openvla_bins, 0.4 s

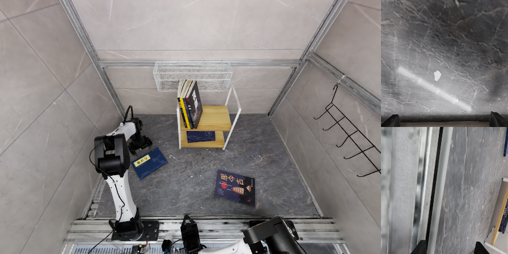R -15 430 634, -22 -22 95, -14 -96 -25, 43. L -301 151 887, 0 66 75, 79 -46 40, 85. Camera 801, 0 -65 -76

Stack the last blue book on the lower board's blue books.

124 121 142 128 128 128 119 131 132 128 129 128 128 231
